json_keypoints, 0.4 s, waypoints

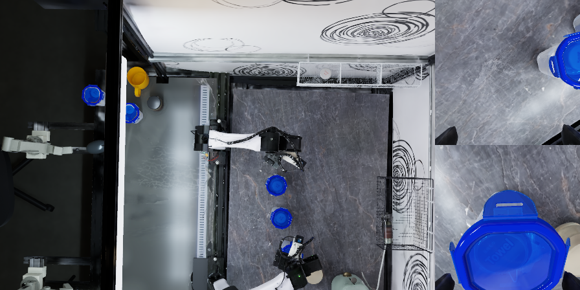R 308 -174 156, 5 2 -100, 96 -27 4, 94. L 261 261 233, 29 -21 -93, -57 -82 1, 94. Camera 23 256 2016, -1 2 -100, 100 2 -1
{"right": {"points": [302.2, -176.4, 276.2, 253.0, -158.5, 154.2, 362.4, -188.6, 158.5]}, "left": {"points": [226.0, 286.4, 345.4, 228.2, 214.1, 233.9, 293.6, 307.5, 233.0]}}

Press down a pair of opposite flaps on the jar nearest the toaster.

{"right": {"points": [309.5, -175.9, 260.5, 254.1, -160.2, 140.6, 364.6, -190.5, 140.4]}, "left": {"points": [225.9, 286.3, 345.4, 228.0, 213.8, 233.9, 293.6, 307.8, 232.9]}}
